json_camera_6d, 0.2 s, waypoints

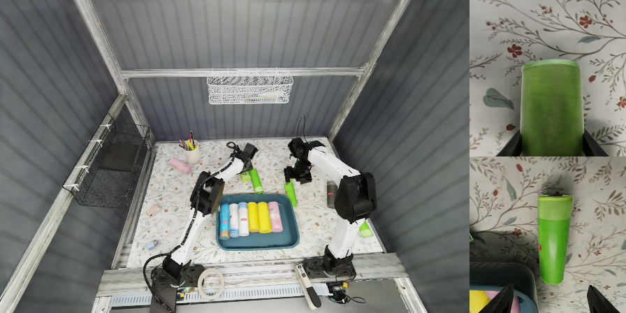R 288 125 927, -2 64 77, 100 -1 3, 72. L 41 63 1088, 0 15 99, 95 -31 5, 42. Camera 908, 0 -63 -77
{"right": {"position": [0.288, 0.125, 0.927], "rotation": [-0.021, -0.769, 0.639, 1.000, -0.006, 0.025], "gripper": 0.072}, "left": {"position": [0.041, 0.063, 1.088], "rotation": [-0.316, -0.938, 0.143, 0.949, -0.313, 0.046], "gripper": 0.042}}

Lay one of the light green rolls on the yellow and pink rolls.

{"right": {"position": [0.288, 0.125, 0.927], "rotation": [-0.021, -0.769, 0.639, 1.000, -0.006, 0.025], "gripper": 0.072}, "left": {"position": [0.042, 0.038, 1.053], "rotation": [-0.318, -0.938, 0.138, 0.948, -0.316, 0.040], "gripper": 0.000}}
